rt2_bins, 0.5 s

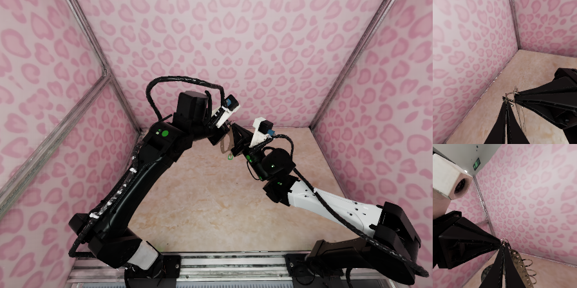R 358 -4 401, 81 50 30, 58 -76 -30, 2. L 368 27 410, 65 -61 -45, -75 -58 -31, 2. Camera -49 60 800, 64 0 -77, -1 -100 -1

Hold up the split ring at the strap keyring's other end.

0 127 128 128 128 128 129 255 127 128 127 129 129 127 255
